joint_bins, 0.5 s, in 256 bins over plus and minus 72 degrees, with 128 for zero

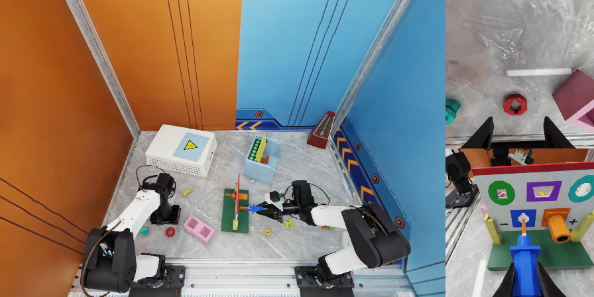R joints 15 88 24 19 -64 -40, 224 -86 93, 6 95 -31, 100 -7 -2, 24. L joints -6 76 44 -61 1 -5, 182 282 62, -4 -2 -100, -2 -100 2, 57. Camera -127 61 900, 64 0 -77, 0 -100 0

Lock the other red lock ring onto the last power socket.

128 128 128 128 128 128 0 128 128 128 128 128 128 158
